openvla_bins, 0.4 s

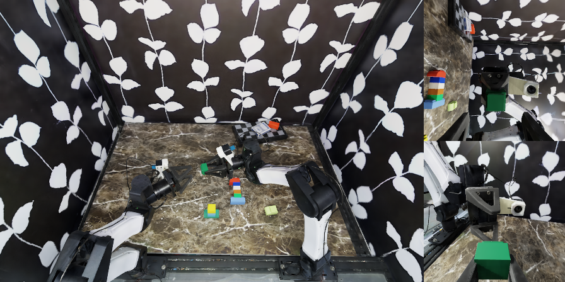R -19 107 798, -97 19 -17, -26 -74 62, 31. L -87 122 784, 82 -43 39, 2 -65 -76, 60. Camera 898, 1 -64 -77

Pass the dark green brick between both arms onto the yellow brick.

128 128 128 128 128 128 0 137 121 131 130 122 121 164
